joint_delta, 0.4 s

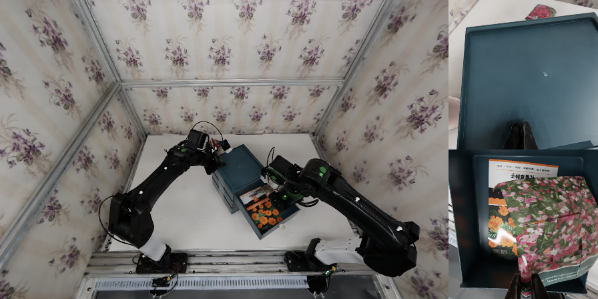R joints 50 76 91 -94 2 19, 141 -137 267, 15 13 -98, 52 -85 -3, 8. L joints -24 92 81 -40 32 34, 341 52 233, 27 -69 -67, -93 -36 -1, 0. Camera -133 49 889, 65 0 -76, -1 -100 0

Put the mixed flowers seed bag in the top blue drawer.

R574568442551494606492 L498508499478484499500
